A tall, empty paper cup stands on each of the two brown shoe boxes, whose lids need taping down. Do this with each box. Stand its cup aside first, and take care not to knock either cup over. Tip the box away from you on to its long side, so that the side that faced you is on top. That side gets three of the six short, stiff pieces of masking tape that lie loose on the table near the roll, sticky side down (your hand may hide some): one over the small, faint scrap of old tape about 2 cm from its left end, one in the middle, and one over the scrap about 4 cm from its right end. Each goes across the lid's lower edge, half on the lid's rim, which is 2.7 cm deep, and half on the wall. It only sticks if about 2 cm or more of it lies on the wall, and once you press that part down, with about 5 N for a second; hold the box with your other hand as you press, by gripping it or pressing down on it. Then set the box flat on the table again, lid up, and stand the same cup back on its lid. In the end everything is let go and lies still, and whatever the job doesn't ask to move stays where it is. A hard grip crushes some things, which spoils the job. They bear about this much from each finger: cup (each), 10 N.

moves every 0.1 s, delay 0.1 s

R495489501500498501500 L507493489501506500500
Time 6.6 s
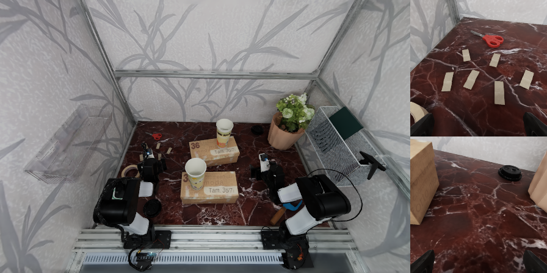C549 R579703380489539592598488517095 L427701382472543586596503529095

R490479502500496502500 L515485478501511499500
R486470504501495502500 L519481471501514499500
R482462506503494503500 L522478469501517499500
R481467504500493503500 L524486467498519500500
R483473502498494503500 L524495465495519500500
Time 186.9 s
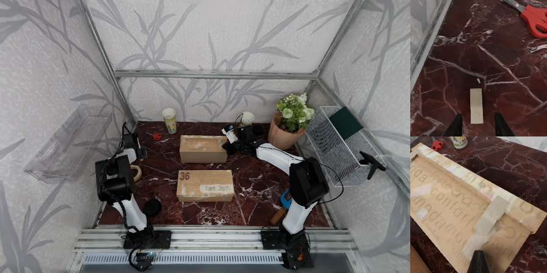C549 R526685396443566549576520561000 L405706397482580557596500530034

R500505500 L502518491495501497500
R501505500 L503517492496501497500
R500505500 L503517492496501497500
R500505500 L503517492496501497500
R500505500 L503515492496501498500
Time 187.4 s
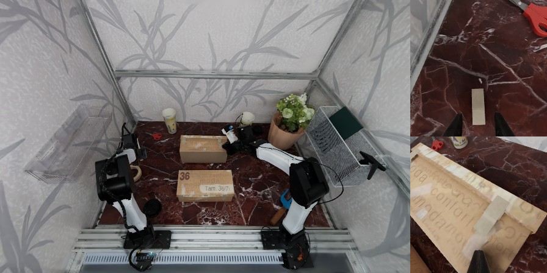C549 R526685396443566549576520561000 L404708396483581556596500529034

R500505500 L502510494497501498500
R500505500 L501504497
R500505500
R500505500
R500505500
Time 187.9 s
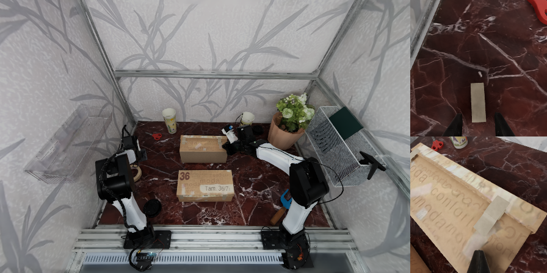C549 R526685396443566549576520561000 L405711395485583554596499529034

R500505500
R500505500
R500505500
R500505500
R500505500
R500505500
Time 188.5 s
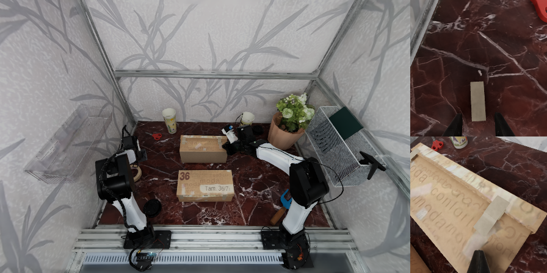C549 R526685396443566549576520561000 L405711394485583554596499528034

R500505500 L499504501500497500500
R500505500 L498509501500494500500
R500505500 L498508501500494501500
R500505500 L499508501501495501500
R500505500 L498506502502496501500
R500504500 L499506503502497501500
R500505500 L499506504502497501500
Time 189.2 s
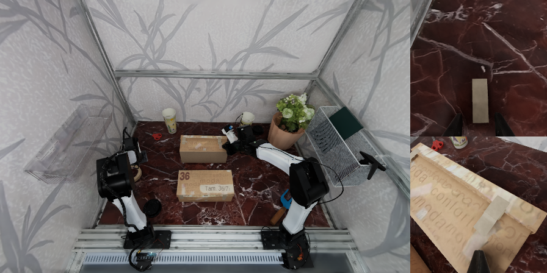C549 R526685396443566549576520561000 L404715393484584552595499531034

R501505500 L499506504502497501500
R500504500 L499506504502497501500
R500505500 L499505503502497501500
R500504500 L499503503502498502500
R500505500 L500503502
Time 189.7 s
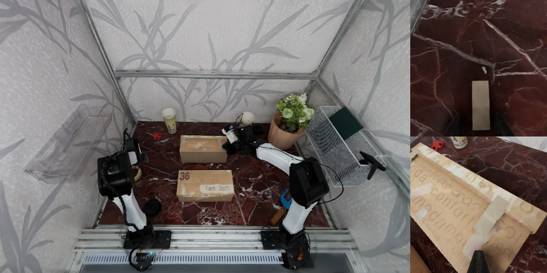C549 R526685396443566549576520561000 L404717394484584552595498532034

R500505500 L500503501
R500505500 L501503500
R500505500 L501503500
R500505500 L501503500
R500505500 L501503499
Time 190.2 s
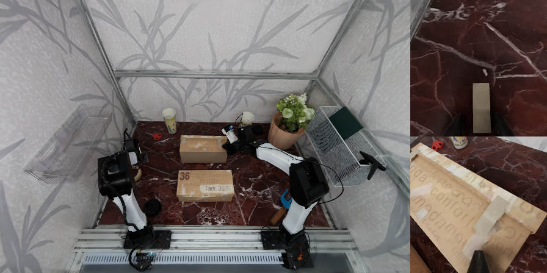C549 R526685396443566549576520561000 L404717394483583553595499532034

R500505500 L501502499
R500505500 L501502499
R500505500 L501502499
R500504500 L501503498
R500505500 L501502498
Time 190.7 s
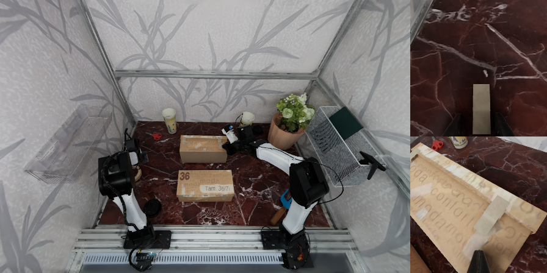C549 R526685396443566549576520561000 L404717395481582553594500534034

R500505500 L501502498499500499478
R500505500 L501502498499500499478
R500505500 L501502498499500499488
R500505500 L502502498
R500505500 L502502498
